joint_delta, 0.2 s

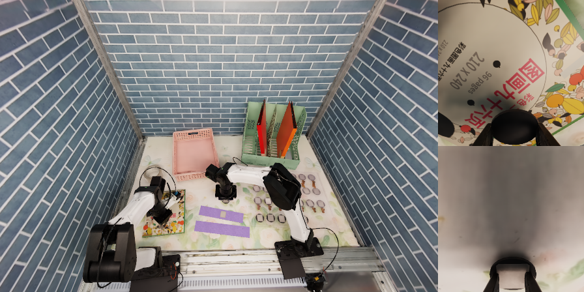R joints 48 121 87 -57 0 57, 259 -21 19, -2 -3 -100, -16 -99 3, 24. L joints -6 76 39 -53 0 39, 188 284 44, 0 0 -100, -71 -71 0, 39. Camera -139 68 891, 66 -8 -75, -11 -99 1

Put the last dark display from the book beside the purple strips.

R500472523467499500495 L500485541438500500496
